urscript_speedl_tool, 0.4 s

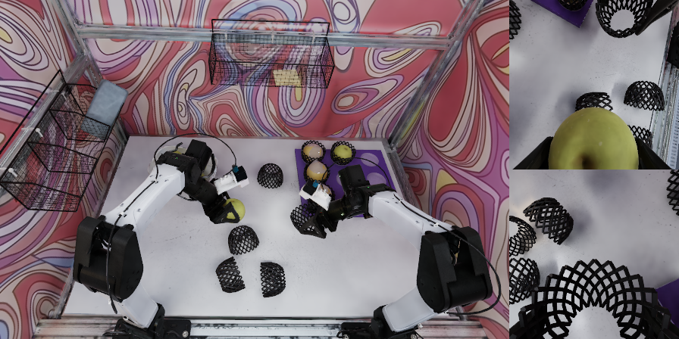R 183 770 417, -68 72 10, 41 27 87, 89. L -47 710 412, 62 78 -3, 34 -31 -89, 72. Camera 886, 2 78 62, 100 -3 0

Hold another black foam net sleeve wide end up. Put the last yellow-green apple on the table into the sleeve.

speedl(in_tool([0.050, 0.048, 0.002, 0.03, 0.40, -0.27]), a=5) # right
rq_move(46) # right
speedl(in_tool([0.093, -0.026, 0.024, -0.15, 0.27, 0.30]), a=5) # left
rq_move(71) # left
